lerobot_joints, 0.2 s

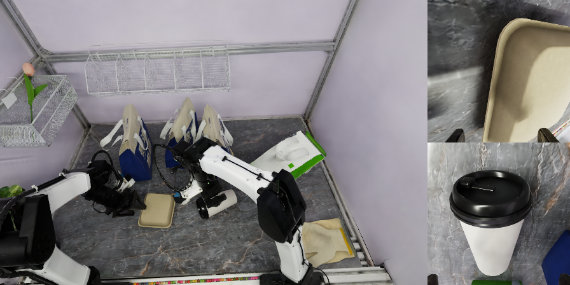R joints 46 113 101 -80 8 -68, 275 -60 123, 5 -13 -99, 92 39 0, 94. L joints 2 95 54 -53 34 -1, 254 214 51, -5 -56 -83, 8 -83 56, 61. Camera -88 -67 824, 64 -1 -77, -4 -100 -2
{"right_j1.pos": 45.6, "right_j2.pos": 113.5, "right_j3.pos": 101.0, "right_j4.pos": -80.3, "right_j5.pos": 7.8, "right_j6.pos": -68.2, "right_grip.pos": 99, "left_j1.pos": 1.8, "left_j2.pos": 94.6, "left_j3.pos": 53.7, "left_j4.pos": -52.5, "left_j5.pos": 33.6, "left_j6.pos": -1.1, "left_grip.pos": 64}

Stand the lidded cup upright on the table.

{"right_j1.pos": 45.6, "right_j2.pos": 113.6, "right_j3.pos": 100.9, "right_j4.pos": -80.6, "right_j5.pos": 8.0, "right_j6.pos": -68.1, "right_grip.pos": 100, "left_j1.pos": 1.4, "left_j2.pos": 92.6, "left_j3.pos": 53.9, "left_j4.pos": -50.0, "left_j5.pos": 33.8, "left_j6.pos": -1.4, "left_grip.pos": 65}
